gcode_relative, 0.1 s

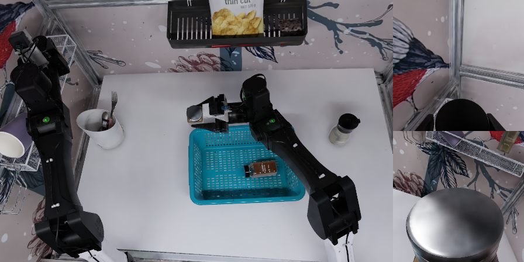R 422 105 287, -4 99 -12, 94 8 34, 43. L 528 498 471, 92 38 2, 38 -92 3, 46. Camera -1 -2 1057, 44 12 -89, 6 -99 -10

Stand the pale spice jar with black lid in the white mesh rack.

T1 G91 G1 X-0.5 Y0.1 Z-0.3 A0.0 B0.0 C0.0 S0.0
T2 G91 G1 X4.3 Y8.8 Z0.4 A0.0 B-0.3 C0.4 S1.6
